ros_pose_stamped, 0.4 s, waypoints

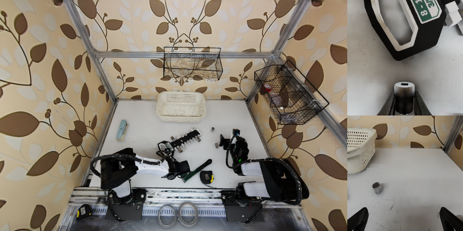R 330 -295 98, 95 -5 -30, -4 -100 2, 92. L 158 81 20, 46 9 -89, 16 -99 -1, 22. Camera -137 43 890, 62 2 -78, 1 -100 -1
right_pose: {position: {x: 0.3302, y: -0.2953, z: 0.0976}, orientation: {x: 0.805, y: -0.009, z: 0.592, w: 0.022}}
right_gripper: {position: 0.0922}
left_pose: {position: {x: 0.1576, y: 0.0815, z: 0.0198}, orientation: {x: -0.968, y: -0.078, z: -0.237, w: 0.026}}
left_gripper: {position: 0.0225}

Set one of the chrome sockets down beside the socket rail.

right_pose: {position: {x: 0.3303, y: -0.2953, z: 0.0978}, orientation: {x: 0.805, y: -0.009, z: 0.593, w: 0.022}}
left_pose: {position: {x: 0.1631, y: 0.0842, z: 0.0194}, orientation: {x: -0.963, y: -0.081, z: -0.255, w: 0.028}}
left_gripper: {position: 0.0080}
